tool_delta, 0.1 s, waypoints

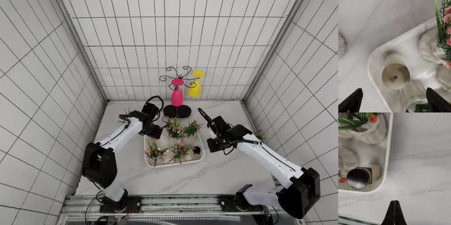R 234 722 366, -7 96 28, 97 0 26, 0. L -102 737 457, 9 95 28, 95 0 -31, 88. Camera 882, 0 77 64, 100 0 0

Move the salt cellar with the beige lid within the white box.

R500500499500501500500 L499500509500499500495
